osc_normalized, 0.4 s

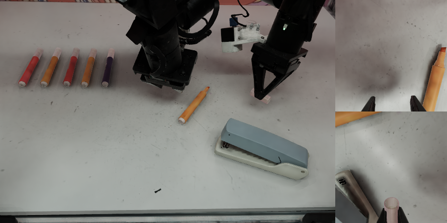R 249 -186 64, -21 19 -96, 68 -68 -28, 14. L 293 -18 42, 35 -15 -92, -35 -94 2, 37. Camera -142 9 411, 70 -4 -71, -2 -100 3

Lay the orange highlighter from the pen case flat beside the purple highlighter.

[0.331, -0.068, 0.089, -0.069, -0.087, 0.131, 1.00, -0.068, -0.110, 0.019, 0.005, -0.002, -0.118, 0.18]
